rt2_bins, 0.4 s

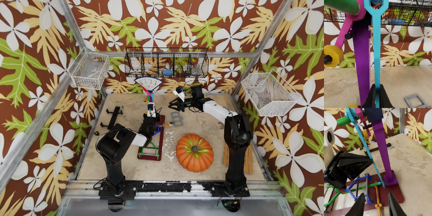R 448 8 206, 11 93 -34, 94 -20 -27, 35. L 442 120 188, 100 -10 0, -10 -99 4, 6. Camera -118 66 881, 63 0 -78, 0 -100 0

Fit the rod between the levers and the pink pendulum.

0 128 128 128 128 128 128 158 128 128 128 128 128 128 255
